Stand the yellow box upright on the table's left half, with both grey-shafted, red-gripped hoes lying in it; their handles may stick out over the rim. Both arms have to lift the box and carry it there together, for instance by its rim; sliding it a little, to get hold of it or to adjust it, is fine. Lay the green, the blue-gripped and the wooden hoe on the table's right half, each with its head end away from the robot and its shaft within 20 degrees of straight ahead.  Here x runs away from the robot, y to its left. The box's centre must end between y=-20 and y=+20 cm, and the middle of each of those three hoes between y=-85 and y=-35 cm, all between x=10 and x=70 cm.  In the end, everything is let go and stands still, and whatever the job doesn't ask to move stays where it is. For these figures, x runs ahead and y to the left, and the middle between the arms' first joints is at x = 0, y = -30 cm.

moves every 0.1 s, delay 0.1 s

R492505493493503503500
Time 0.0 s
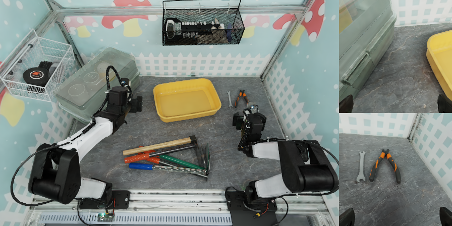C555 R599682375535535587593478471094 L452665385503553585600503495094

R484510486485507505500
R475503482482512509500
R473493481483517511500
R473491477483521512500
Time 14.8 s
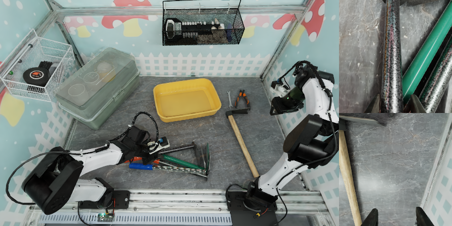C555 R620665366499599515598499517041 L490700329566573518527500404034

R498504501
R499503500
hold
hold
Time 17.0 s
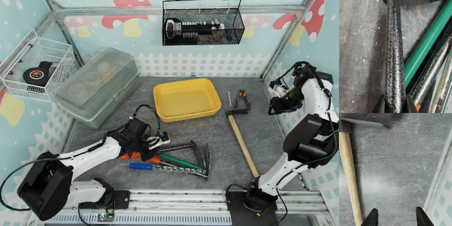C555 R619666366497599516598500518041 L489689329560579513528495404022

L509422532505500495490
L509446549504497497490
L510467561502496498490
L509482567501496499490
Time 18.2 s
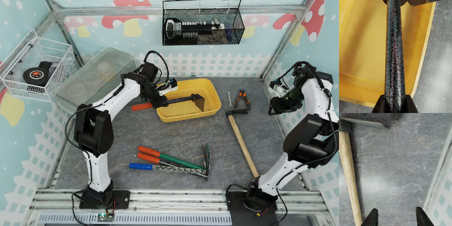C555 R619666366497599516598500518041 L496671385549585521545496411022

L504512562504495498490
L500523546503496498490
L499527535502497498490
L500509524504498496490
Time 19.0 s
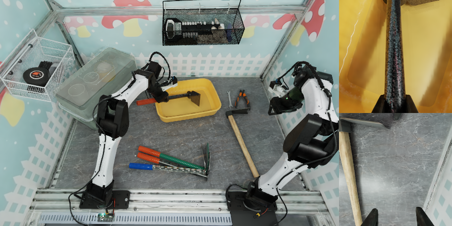C555 R619666366497599516598500518041 L495688402543588520551495414022

L506476516508500494490
L505477514508500494490
L505480511506500495490
L504487505503500496490
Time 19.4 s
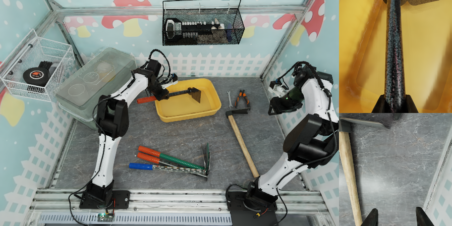C555 R619666366497599516598500518041 L496685406545585526551499414022

L503490500501501497490
L503493499
L502495498
L501495499
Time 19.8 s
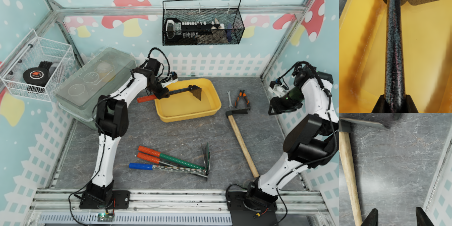C555 R619666366497599516598500518041 L497684407547584526551498414022

L500496500
L500496500
L499496500
L499497499
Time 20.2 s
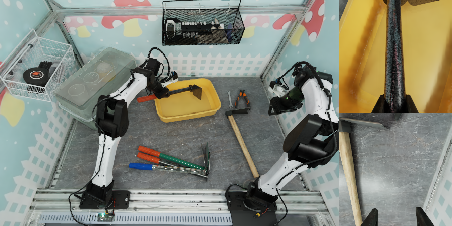C555 R619666366497599516598500518041 L497683407547584526551498414022

L499498499
L499498499
L499498499
L500498499
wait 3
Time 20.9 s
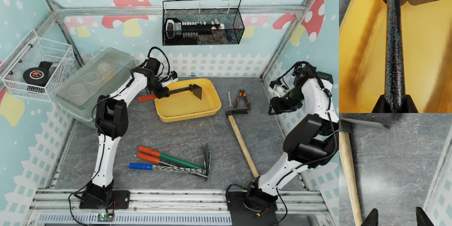C555 R619666366497599516598500518041 L497682407548584527551499414022

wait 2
L501510502501499499490
L503519504503499498490
L503525504
L504528503
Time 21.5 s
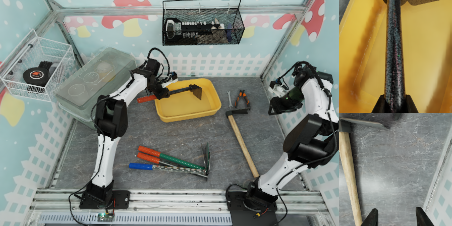C555 R619666366497599516598500518041 L497684406548583527551499414022

L504525503501499499490
L503524503500499499490
L503518502
L503516502
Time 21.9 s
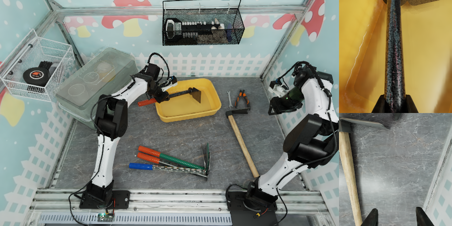C555 R619666366497599516598500518041 L497690407548583529551500414022

L503515500
L502515499
L501516498497499500515
L501517496496499500515
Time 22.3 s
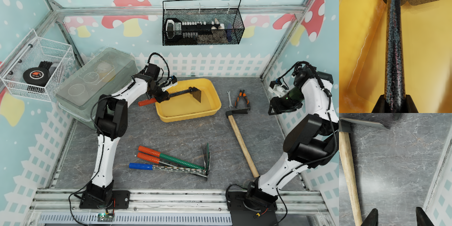C555 R619666366497599516598500518041 L497690407549582529551501414022

L497502492495499501513
L488492485493499504500
L482474482492498506500
L478458482493498506500
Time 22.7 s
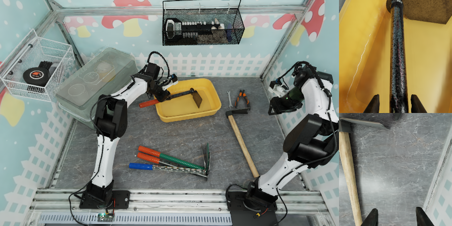C555 R619666366497599516598500518041 L498684407553580530550499413035

L481454472495501506500
L485462459494503507500
L495490439492508508500
L503514429492511510500
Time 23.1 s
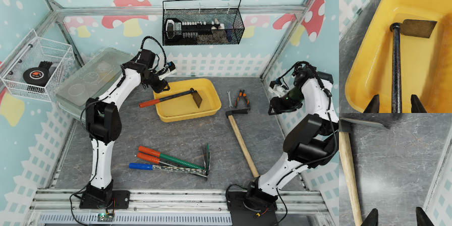C555 R619666366497599516598500518041 L496660401556576535549504413035

L511535419490514511500
L515537421491515511500
L514532426494515510500
L511527429496514509500
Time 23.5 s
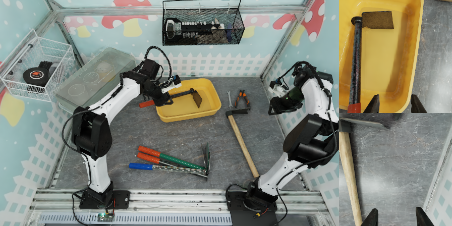C555 R619666366497599516598500518041 L501664378557579522536500407035

L511526430497514509500
L511527430496514510500
L510528430496513511500
L508530430496513511500
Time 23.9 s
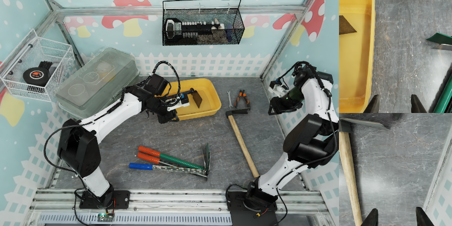C555 R619666366497599516598500518041 L509664352560579511517501401035

L506530431497512512500
L506530433497511513500
L506530434498510513500
L505531435498509513500
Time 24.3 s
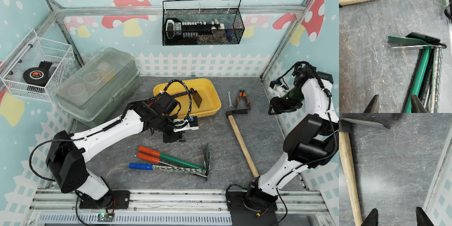C555 R619666366497599516598500518041 L516666331560580501500501400035

L501531443498507514500
L498530452499505514500
L493528474499500513500
L488527491500497513500
